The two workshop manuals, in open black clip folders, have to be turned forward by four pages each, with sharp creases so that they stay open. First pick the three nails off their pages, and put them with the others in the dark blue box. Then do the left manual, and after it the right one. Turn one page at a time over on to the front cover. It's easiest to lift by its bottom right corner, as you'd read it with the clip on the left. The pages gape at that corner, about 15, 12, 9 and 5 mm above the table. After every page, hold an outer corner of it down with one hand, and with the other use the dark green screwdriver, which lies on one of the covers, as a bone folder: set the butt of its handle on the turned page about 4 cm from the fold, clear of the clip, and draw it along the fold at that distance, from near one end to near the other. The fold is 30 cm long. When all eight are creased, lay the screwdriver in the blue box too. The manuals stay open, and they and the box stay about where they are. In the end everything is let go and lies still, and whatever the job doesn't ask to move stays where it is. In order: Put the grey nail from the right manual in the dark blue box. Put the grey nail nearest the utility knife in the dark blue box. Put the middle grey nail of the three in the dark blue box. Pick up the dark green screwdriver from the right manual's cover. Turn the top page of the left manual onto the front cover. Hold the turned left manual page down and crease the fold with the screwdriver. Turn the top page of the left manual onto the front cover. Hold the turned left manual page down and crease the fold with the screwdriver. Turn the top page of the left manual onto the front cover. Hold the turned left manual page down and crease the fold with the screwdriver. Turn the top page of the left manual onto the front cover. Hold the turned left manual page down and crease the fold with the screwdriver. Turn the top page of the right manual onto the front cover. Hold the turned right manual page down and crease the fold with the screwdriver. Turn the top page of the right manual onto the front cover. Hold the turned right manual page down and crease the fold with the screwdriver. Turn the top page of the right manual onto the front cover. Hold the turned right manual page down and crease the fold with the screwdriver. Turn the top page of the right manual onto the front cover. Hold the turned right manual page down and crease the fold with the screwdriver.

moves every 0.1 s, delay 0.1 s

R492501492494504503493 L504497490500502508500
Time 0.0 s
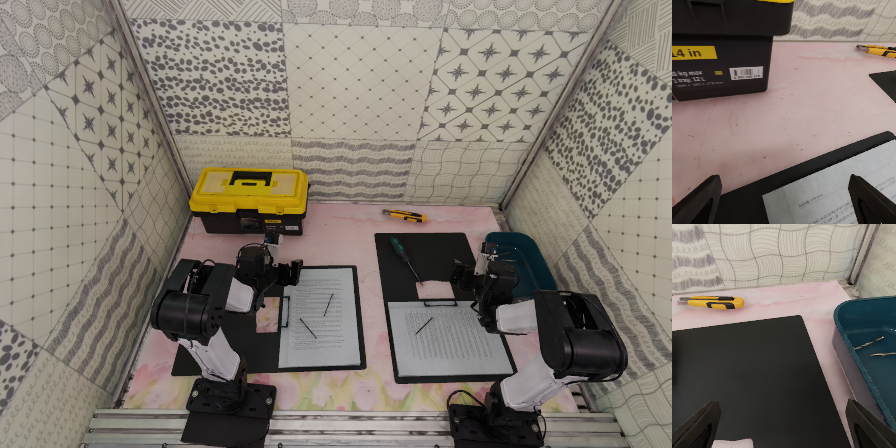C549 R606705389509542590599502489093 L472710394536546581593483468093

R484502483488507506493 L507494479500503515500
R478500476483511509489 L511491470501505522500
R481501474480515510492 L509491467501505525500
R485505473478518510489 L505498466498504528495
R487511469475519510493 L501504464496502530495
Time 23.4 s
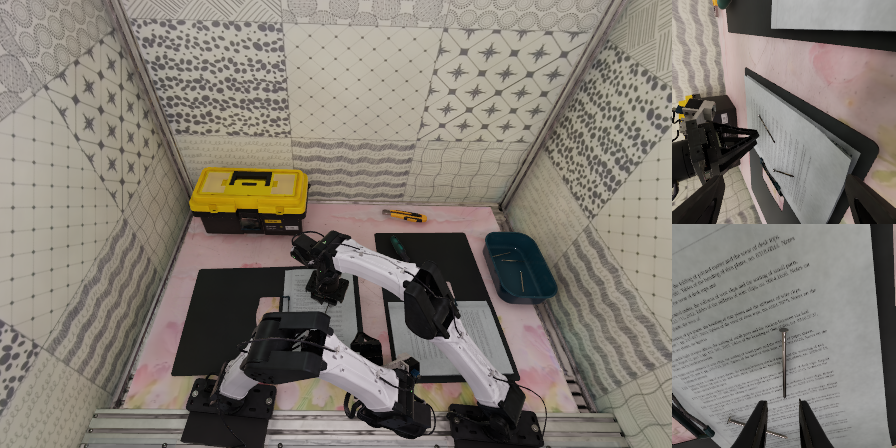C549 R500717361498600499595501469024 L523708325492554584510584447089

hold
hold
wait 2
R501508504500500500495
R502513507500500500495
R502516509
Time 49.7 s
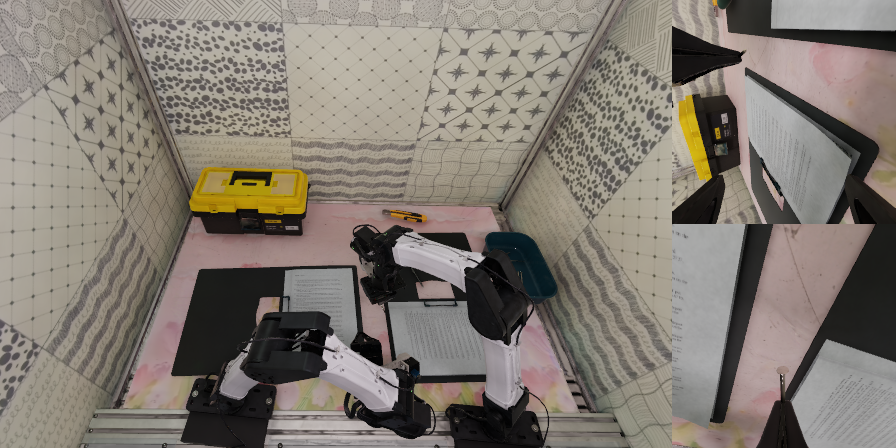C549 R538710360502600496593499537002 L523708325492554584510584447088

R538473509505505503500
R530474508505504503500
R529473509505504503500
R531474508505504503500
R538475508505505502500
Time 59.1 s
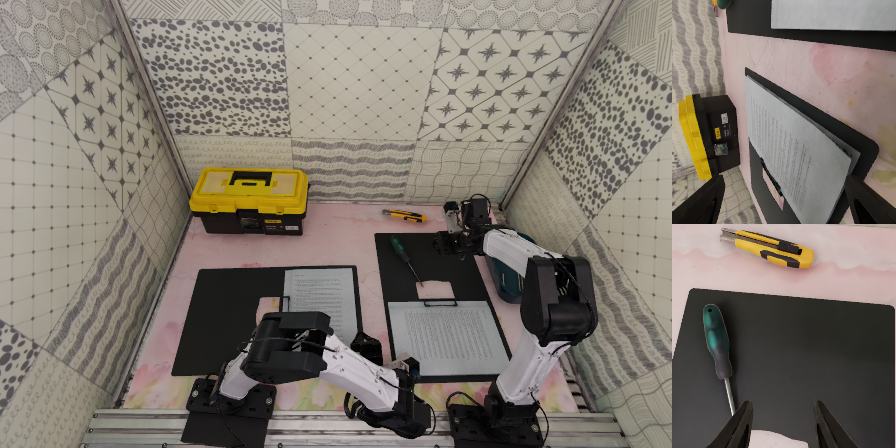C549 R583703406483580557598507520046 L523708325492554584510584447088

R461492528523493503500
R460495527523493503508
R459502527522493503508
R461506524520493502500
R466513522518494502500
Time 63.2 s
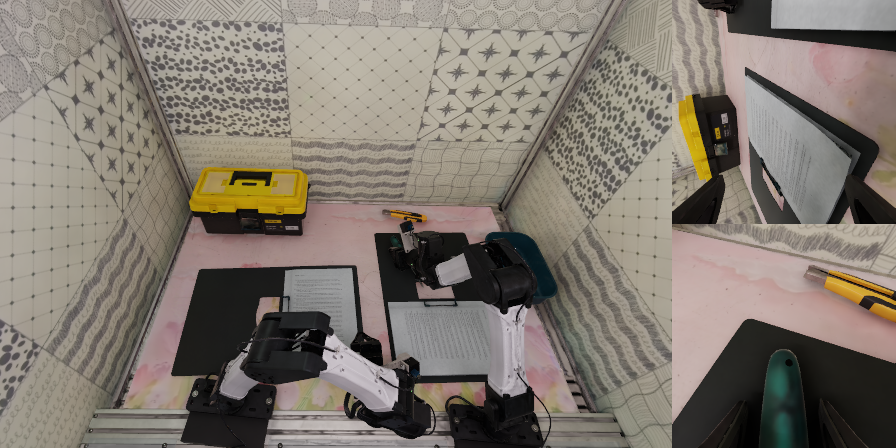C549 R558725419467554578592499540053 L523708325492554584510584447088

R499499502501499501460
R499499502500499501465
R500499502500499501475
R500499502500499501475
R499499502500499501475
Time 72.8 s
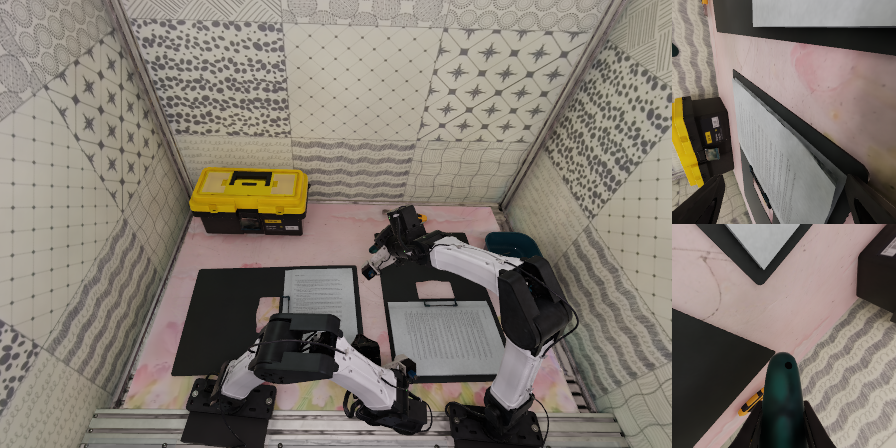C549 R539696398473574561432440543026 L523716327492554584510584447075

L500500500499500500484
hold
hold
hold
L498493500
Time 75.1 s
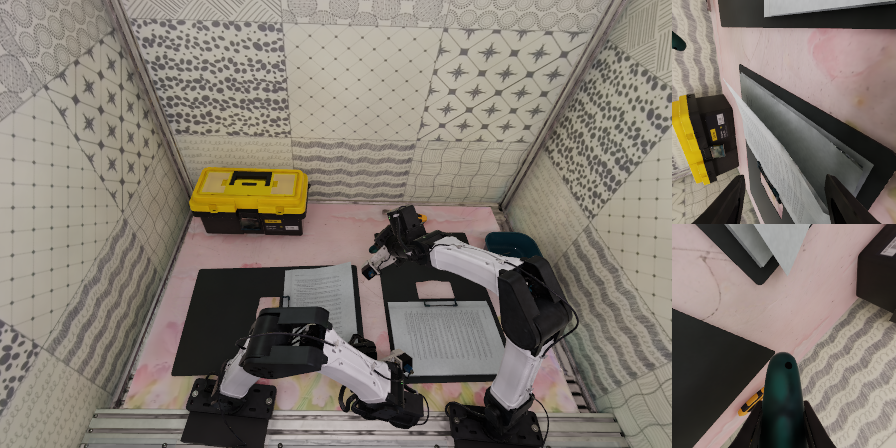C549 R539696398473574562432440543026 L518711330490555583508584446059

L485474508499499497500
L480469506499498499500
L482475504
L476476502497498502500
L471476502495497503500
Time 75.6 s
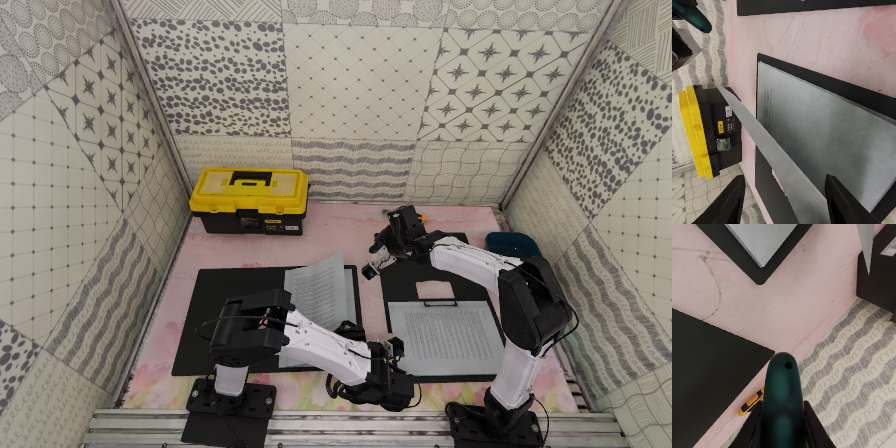C549 R539696398473574562432440543026 L513700333492556582513582445059

L469475502494497503500
L465475502493497502500
L461480502491497502500
L458482502490496502500
L470489500492498502500
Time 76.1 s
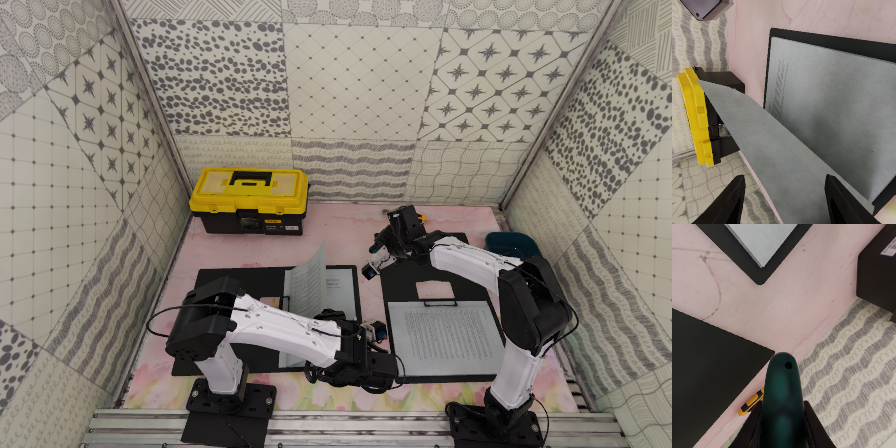C549 R539696398473574562432440543026 L499688335489564576519577439059

L471492501492498501500
L467495503492497501500
L460493506490496499500
L459494509491495496500
L461498512491495495500
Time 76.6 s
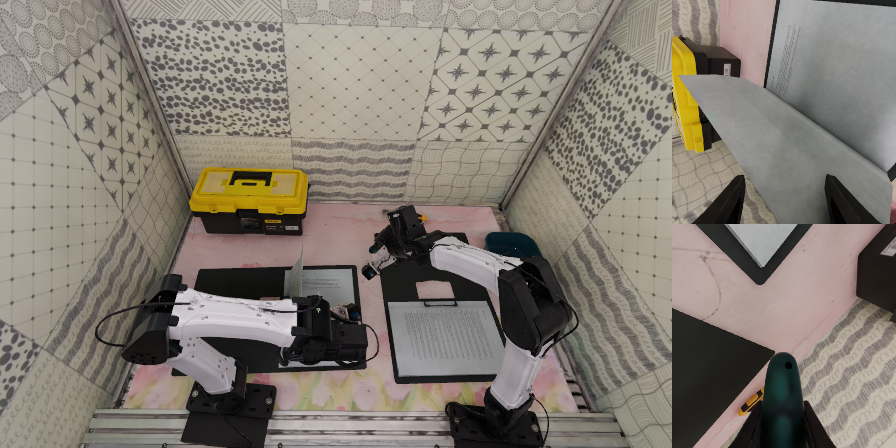C549 R539696398473574562432440543026 L484682338487571569528570434059

L463502514491495495500
L480504509493498497500
L485505511495499494500
L485507515495498493500
L478508520496494490500
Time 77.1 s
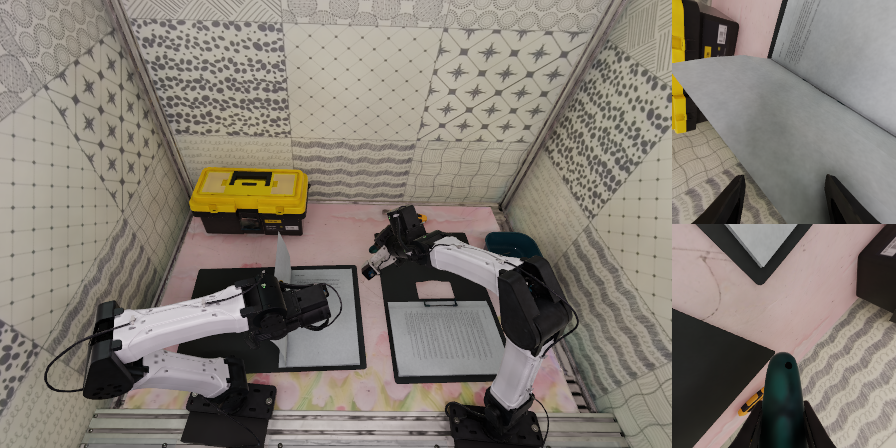C549 R539696398473574562432440543026 L468683343483577561539562432059

L479506524498494488500
L484508526499496487500
L488508529500497487500
L490508532502497486500
L490507536503498486500
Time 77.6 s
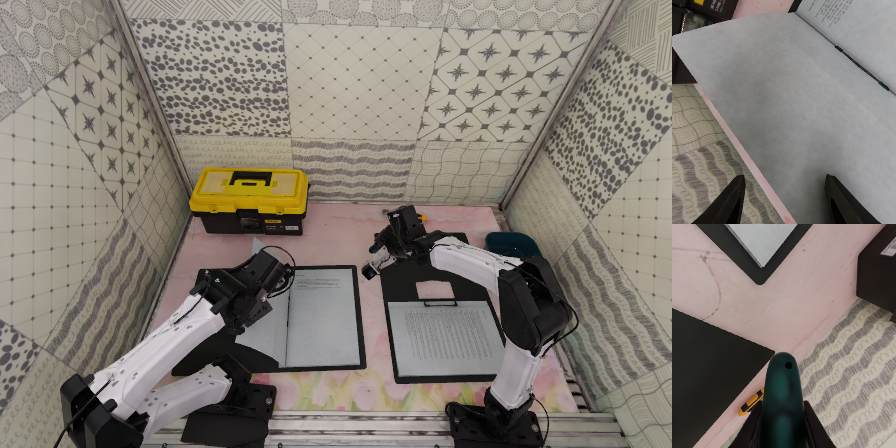C549 R539696398473574562432440543026 L451686350480582553560554440059

L491506537505498486500
L491508541507497486500
L492510544508496485500
L493511544508496486500
L492512546510495487500
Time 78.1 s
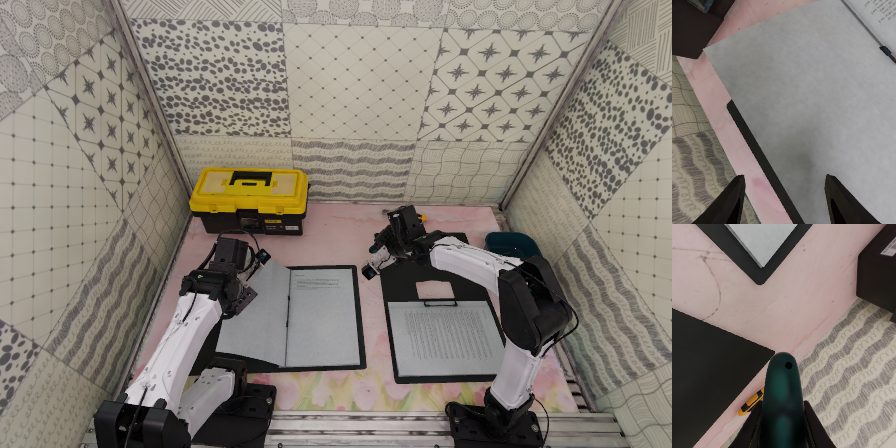C549 R539696398473574562432440543026 L440693358482586548576544451059

L491513548511494487500
L489511547512493488500
R485503498500499499490 L488510547512492488500
R470505497500498499490 L487509547513491489500
R457506496500497499490 L486510547513490489500
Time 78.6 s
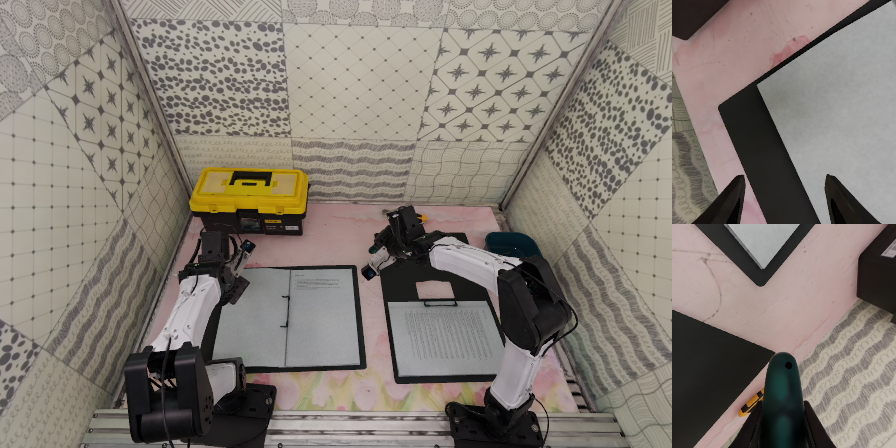C549 R537699397474575560430442542026 L433702368485587548586535463059

R465498499 L491505539512493491500
R467492502503500502490 L491506539512494492500
R467491502503501502490 L490507542511494493500
R460494503503500502490 L487512545510493492500
R468495501 L491506539510495494500
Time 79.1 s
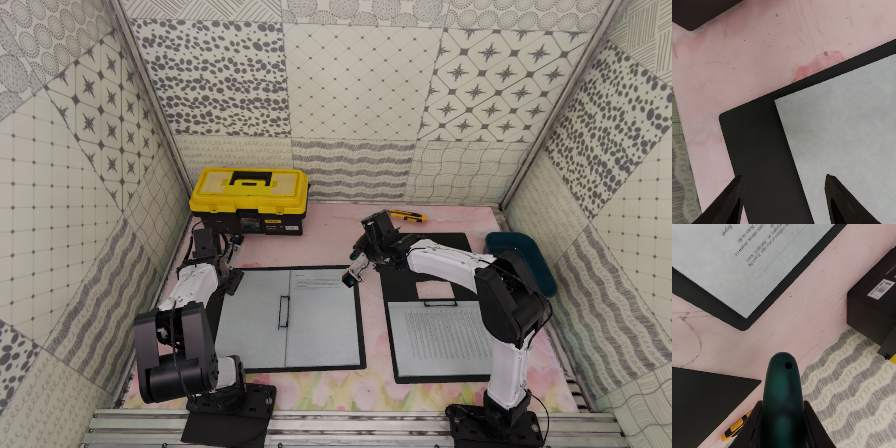C549 R519702395470575559427442537026 L428711376487588546593527474059

R467497499501500501490 L491499544512497496500
R466495501501501501490 L490496550513499498500
R458495502502500501490 L487502555512500499500
R469496499 L490500545511500499500
R469499496 L494499534511501499500
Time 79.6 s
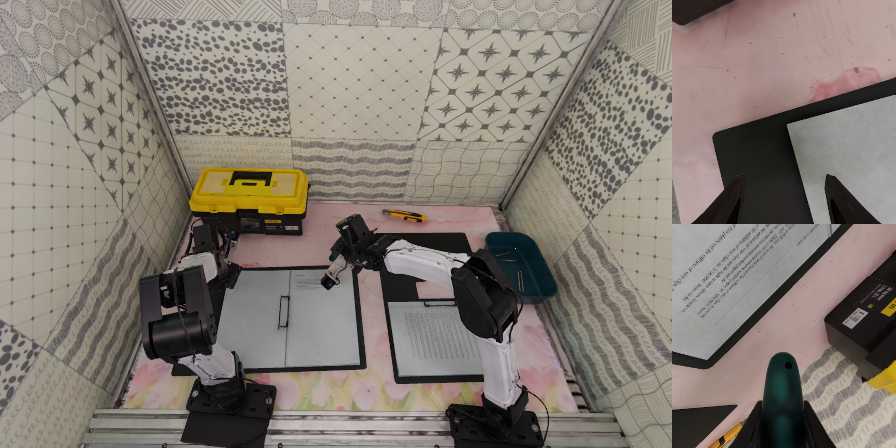C549 R506703394468574559426441533026 L424716385488587547594526477059

R469500497500501499490 L498498527511501499500
R460499500501500500490 L499502524510502499500
R470498498 L500504520508502499500
R470500495500500500490 L501506516507502499500
R469500496500500499490 L502507514506501499500
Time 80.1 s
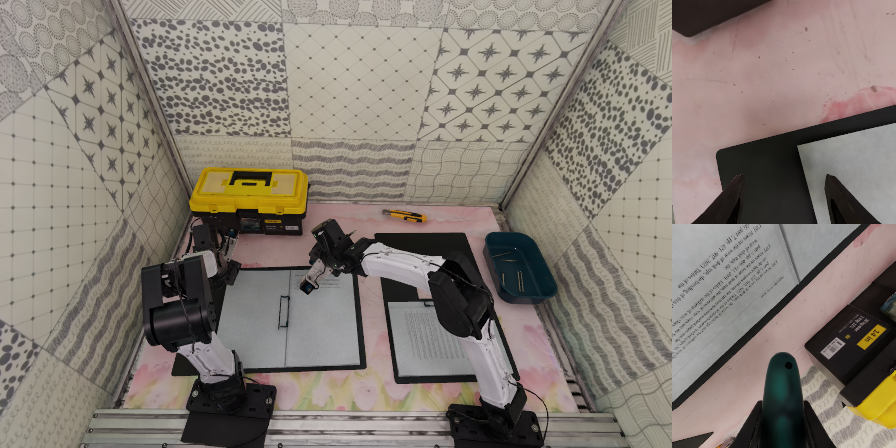C549 R492705393466574558425442531026 L423717388487585551594527479059

R461499499 L502509513506501499500
R470499497 L502507513506502499500
R471502494499500499490 L502506513506502499500
R471503495499499498490 L502505513506502499500
R465503498 L502506513506502499500
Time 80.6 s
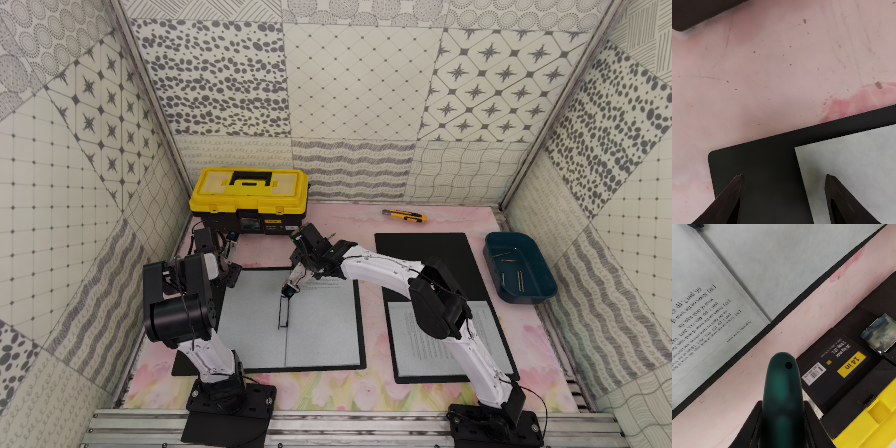C549 R479707392464574558424441528026 L423720388487585551594527479059

R468511496 L502507511505502499500
R476518494499500498490 L502507511505502499500
R485521495498501497490 L502506511506502499500
R491516499499502498490 L502505512506502499500
R495510500 L502506511506502499500
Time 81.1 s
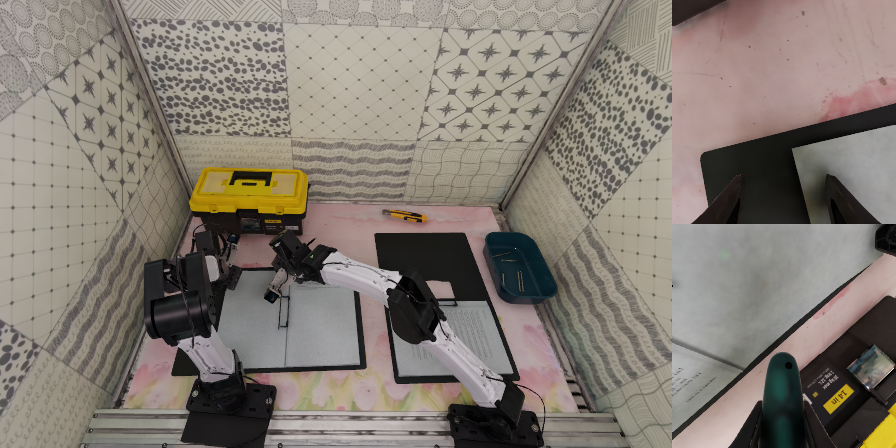C549 R468715391464574556422443526026 L423722388487585552594527479059

R497506499 L502507510505502499500
R497503498 L502508510505502499500
R497504498 L502509509504502499500
R498507498 L503510508503501500500
R499510497 L503512507
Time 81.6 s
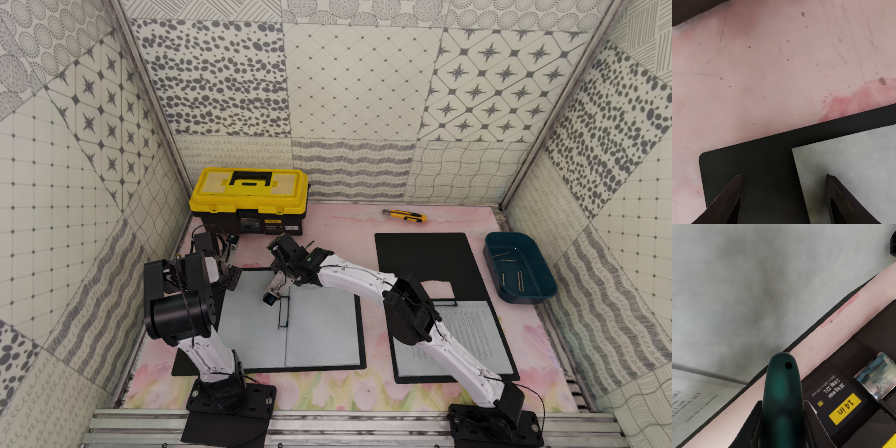C549 R467717391464574557422443526026 L423722388488584553594526479059

R499511497 L503513505502501500500
R499508498 L503514505501501499500
R499507498 L503514505
R499507498 L504514505
R500507498 L504514505
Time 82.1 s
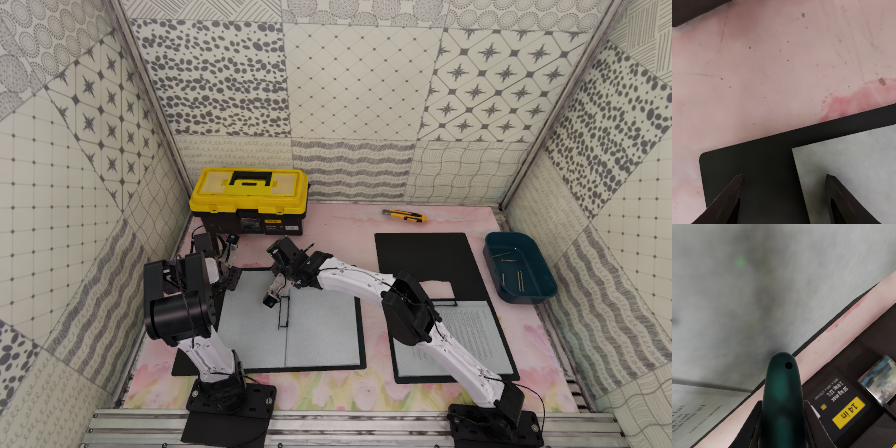C549 R467718391465574558423442526026 L423722388488584553594526480059

R500507498 L503514505
R500507497 L503514505
R500507497 L503514505
R500507497 L503514505
R500507497 L503514505
R499508488497498500490 L503513502
R498510478496495500490 L503511499
R499511469495492500490 L503512499
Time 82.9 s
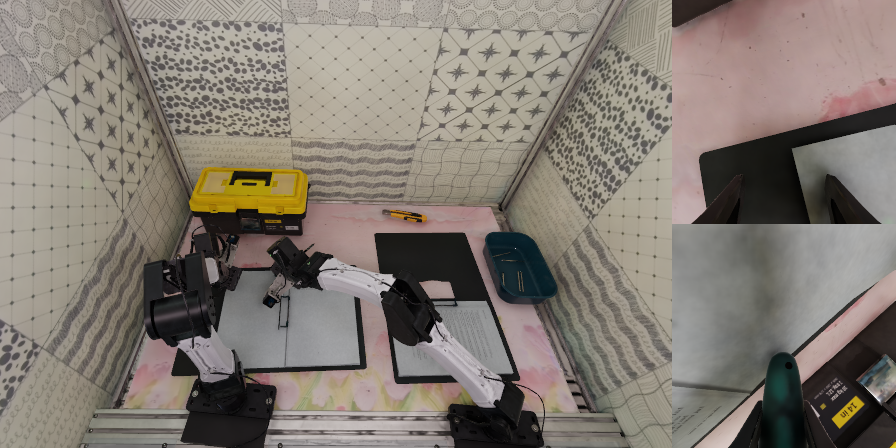C549 R467718391464572559424441525026 L423722388488584553594527480059

R499511460493488499490 L503512499
R498511451491485497490 L503512499
R497512444490483496490 L503512499
R496511441490482496490 L503512499
R497512439490481496490 L503512499
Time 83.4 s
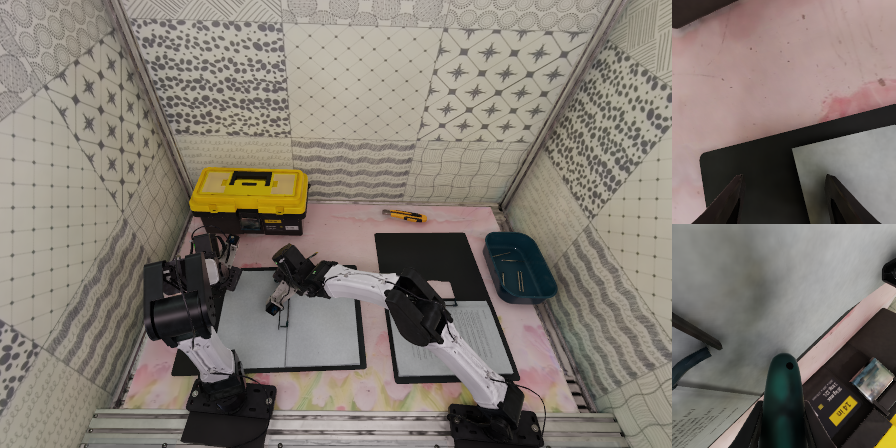C549 R468719382456571555424438519026 L423722388488583554594527480059

R498512439489480495490 L503512499
R498512439489480496490 L503512499
R499512439489480496490 L503512499
R500512438489480496490 L503512499
R500512437490479496490 L503512499
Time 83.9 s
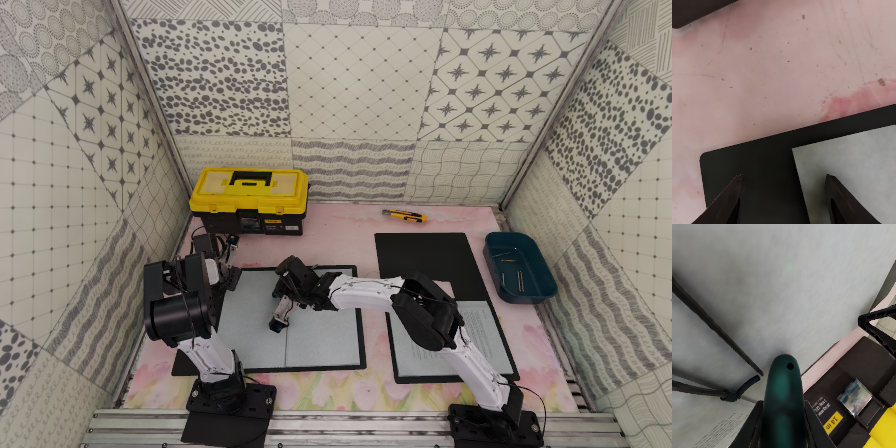C549 R468719371449572547423438511026 L423722388488583554594527480059

R500511438490479496490 L503512499
R500512437489479496490 L503512499
R501511437489479496490 L503512499
R502511436489480496490 L503512499
R502511435489480495490 L503512499
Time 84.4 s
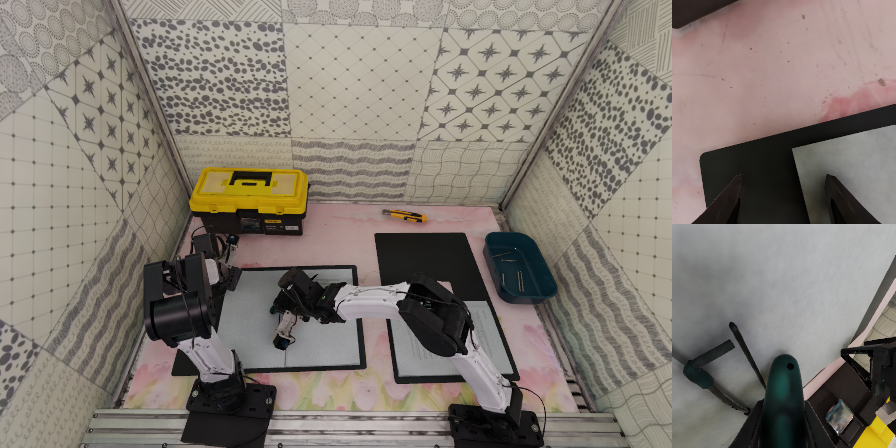C549 R468719358442572538423437502026 L423722388488583554594527480059

R502511436489480495490 L503512499
R503511436489480495490 L503512499
R504510436489480495490 L503512499
R505510438489481495490 L503512499
R505510445490483495490 L503512499
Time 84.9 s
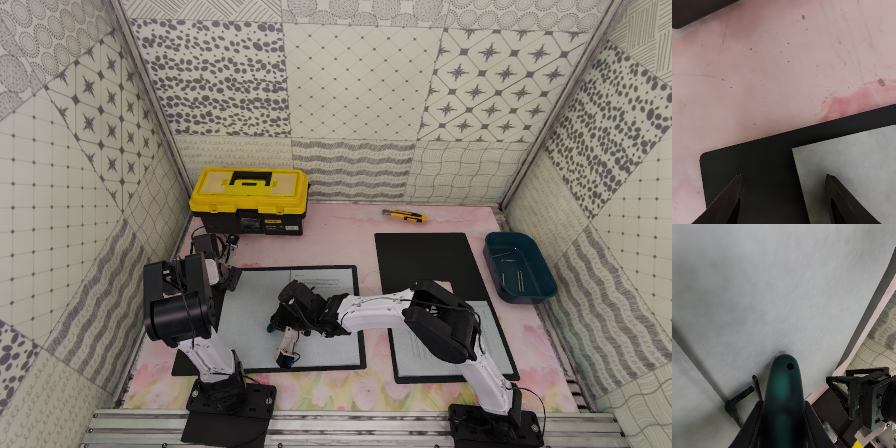C549 R467719346437573527423436493026 L423722388488583554594527480059

R506510450490485495490 L503512499
R507510453491486494490 L503512499
R507510454491487494490 L503512499
R507510455491487494490 L503512499
R508510457491488494490 L503512499
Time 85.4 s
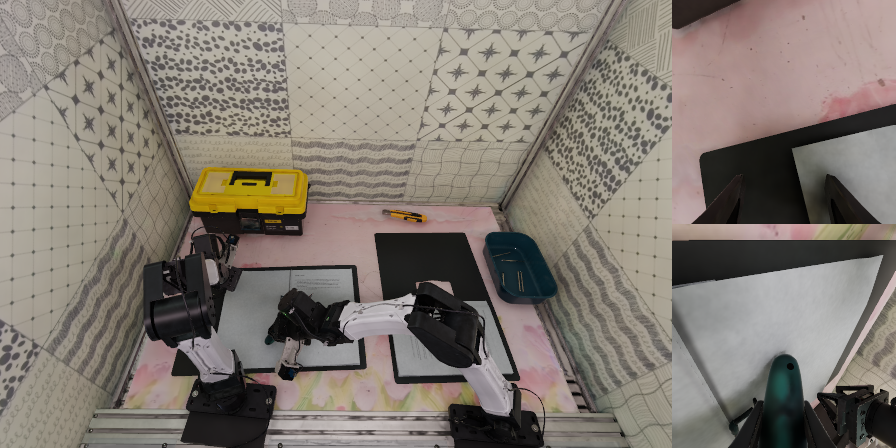C549 R466719339435573522424436489026 L423722388488583555594527480059

R508510459492489494490 L503512499
R508509459492490494490 L503512499
R508509459492490494490 L503512499
R509509461492491494490 L503511499
R509509465492491494490 L503512499
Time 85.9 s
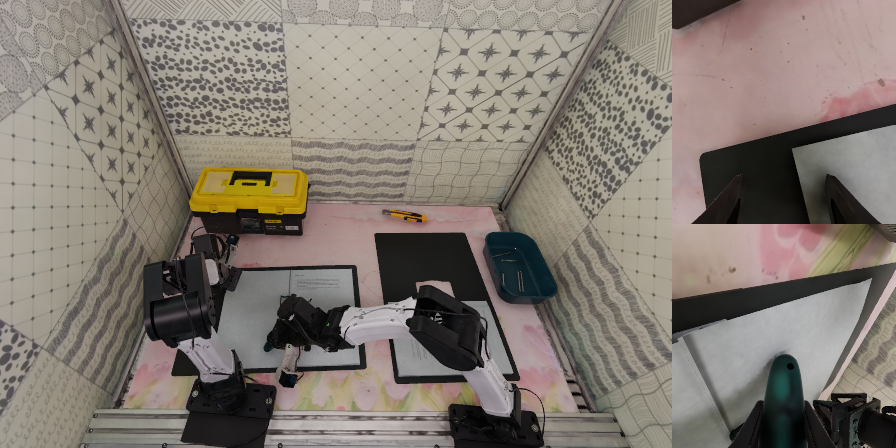C549 R466719335434573520425436487026 L423722388488583555594527480059

R509509468492492493490 L503512499
R509510470492492493490 L503512499
R509509471492492493490 L503512499
R509509471492492493490 L503511499
R509509471492492493490 L503512499
R508509473493493494490 L503512499
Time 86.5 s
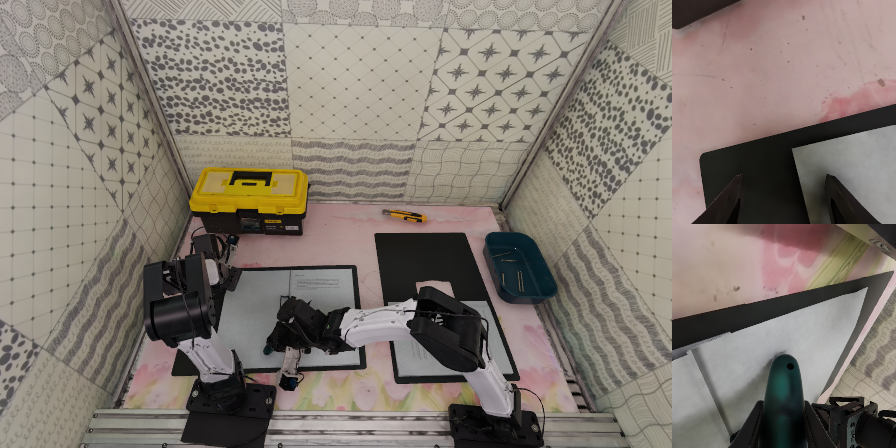C549 R466719332434573517425436486026 L423722388488583555594527480059

R508509480494495494490 L503512499
R508509488495497495490 L503511499
R508509494496499496490 L503512499
R508508495497499496490 L503512499
R507507496498499496490 L503512499
